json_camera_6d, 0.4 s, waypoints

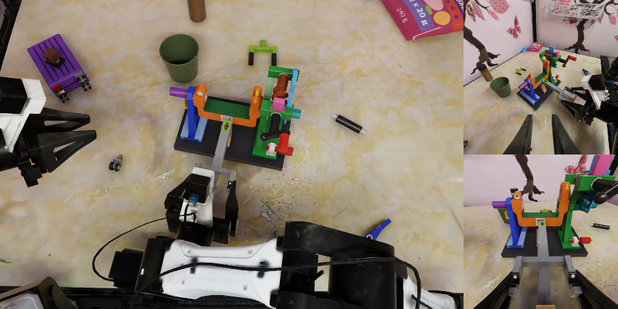R -35 53 666, 22 -76 61, 97 19 -12, 72. L -213 -37 542, 85 -28 44, 46 81 -37, 25. Camera 712, -1 -41 -91
{"right": {"position": [-0.035, 0.053, 0.666], "rotation": [0.030, -0.620, -0.784, 0.974, 0.193, -0.115], "gripper": 0.072}, "left": {"position": [-0.213, -0.037, 0.542], "rotation": [0.251, -0.512, -0.821, 0.458, 0.810, -0.366], "gripper": 0.025}}

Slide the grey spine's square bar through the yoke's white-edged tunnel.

{"right": {"position": [-0.038, 0.050, 0.669], "rotation": [0.045, -0.623, -0.781, 0.974, 0.201, -0.104], "gripper": 0.031}, "left": {"position": [-0.213, -0.037, 0.542], "rotation": [0.251, -0.512, -0.821, 0.457, 0.811, -0.366], "gripper": 0.025}}
